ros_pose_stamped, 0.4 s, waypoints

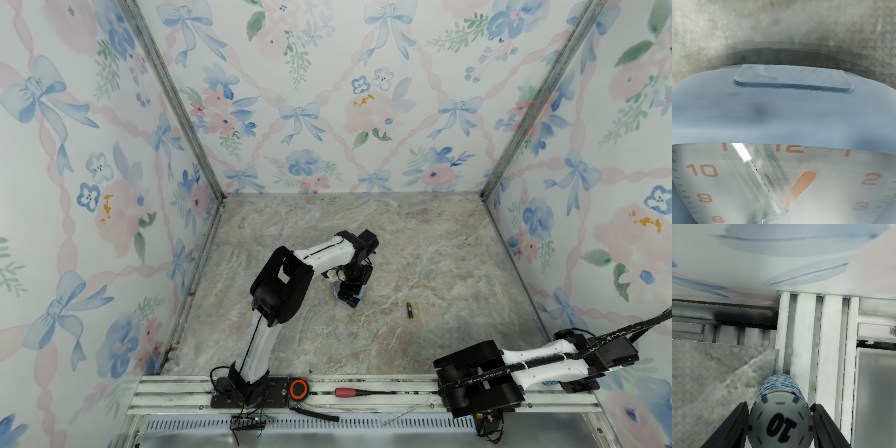R 32 -512 86, 4 -49 -87, -100 -8 0, 39. L 278 2 27, -13 -18 -97, 91 -42 -4, 91. Camera -122 73 875, 63 0 -77, 0 -100 0
right_pose: {position: {x: 0.0316, y: -0.5120, z: 0.0863}, orientation: {x: 0.711, y: -0.656, z: 0.186, w: 0.173}}
right_gripper: {position: 0.0386}
left_pose: {position: {x: 0.2783, y: 0.0025, z: 0.0266}, orientation: {x: 0.836, y: 0.536, z: -0.107, w: 0.042}}
left_gripper: {position: 0.0911}

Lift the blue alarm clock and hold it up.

right_pose: {position: {x: 0.0317, y: -0.5126, z: 0.0866}, orientation: {x: 0.711, y: -0.656, z: 0.187, w: 0.174}}
right_gripper: {position: 0.0334}
left_pose: {position: {x: 0.2777, y: 0.0058, z: 0.0322}, orientation: {x: 0.844, y: 0.525, z: -0.098, w: 0.052}}
left_gripper: {position: 0.0914}
